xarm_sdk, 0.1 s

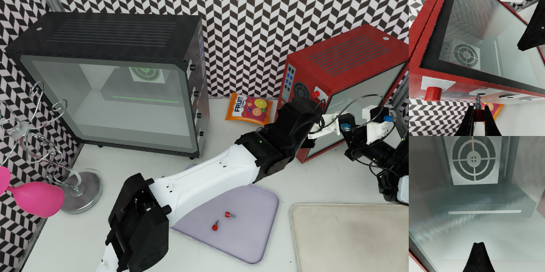R 489 -322 152, 86 51 -11, 51 -86 -2, 0. L 456 -195 241, 82 -47 -33, -49 -27 -83, 13. Camera 2 -2 725, 62 9 -78, 5 -100 -8
right.set_servo_cartesian([489.2, -321.6, 152.0, -170.2, -83.7, 20.8])
right.set_gripper_position(0)
left.set_servo_cartesian([455.8, -195.3, 241.2, -111.7, -27.1, -109.8])
left.set_gripper_position(121)

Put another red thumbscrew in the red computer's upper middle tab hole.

right.set_servo_cartesian([489.3, -321.5, 152.0, -170.5, -83.7, 21.0])
left.set_servo_cartesian([455.8, -196.1, 237.5, -112.4, -26.7, -109.5])
left.set_gripper_position(59)
